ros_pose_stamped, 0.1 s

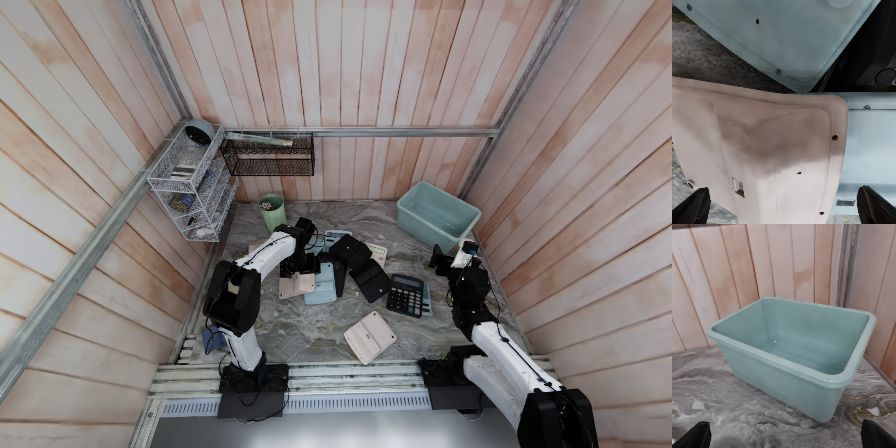R 319 -325 207, 98 -17 -14, -18 -98 -8, 87. L 312 171 84, 4 -5 -100, 6 -100 6, 87. Camera -120 66 893, 63 -2 -78, -3 -100 0
right_pose: {position: {x: 0.3189, y: -0.3248, z: 0.2071}, orientation: {x: 0.748, y: -0.097, z: 0.656, w: 0.029}}
right_gripper: {position: 0.0868}
left_pose: {position: {x: 0.3116, y: 0.1709, z: 0.0835}, orientation: {x: 0.999, y: 0.032, z: 0.020, w: 0.027}}
left_gripper: {position: 0.0868}

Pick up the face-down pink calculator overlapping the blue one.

left_pose: {position: {x: 0.3151, y: 0.1689, z: 0.0710}, orientation: {x: 0.998, y: 0.032, z: 0.032, w: 0.032}}
